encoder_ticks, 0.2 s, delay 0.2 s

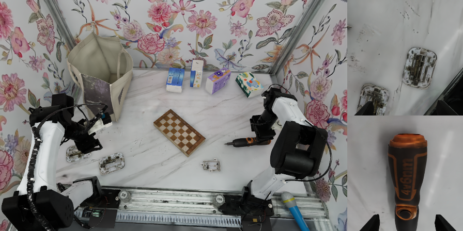R joints -13 97 70 -65 1 69, 280 -370 77, -4 -1 -100, -99 -15 4, 61. L joints 14 62 61 -81 16 66, 178 298 171, 20 -24 -95, -80 -60 -2, 68. Camera -150 -14 859, 55 2 -83, 4 -100 0
1898,3150,2842,1312,2058,2827,61,2204,2751,2737,1128,2234,2798,68

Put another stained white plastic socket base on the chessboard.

1898,3150,2842,1312,2058,2827,62,2026,2749,2478,1303,2054,2781,69
